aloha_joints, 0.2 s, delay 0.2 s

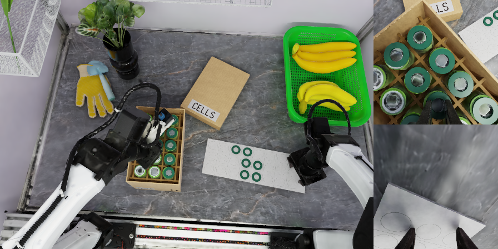R joints 2 90 48 -54 0 67, 216 -298 18, -10 0 -100, -91 -41 9, 50. L joints -28 67 57 -50 7 12, 248 149 166, 37 -33 -87, -67 -74 0, 17. Camera 43 53 901, 34 2 -94, 6 -100 0
[-0.488, 1.174, 1.001, -0.868, 0.120, 0.217, 0.18, 0.036, 1.572, 0.830, -0.938, -0.005, 1.173, 0.54]

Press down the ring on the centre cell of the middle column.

[-0.487, 1.120, 1.027, -0.875, 0.130, 0.223, 0.19, 0.039, 1.575, 0.822, -0.941, -0.009, 1.180, 0.55]
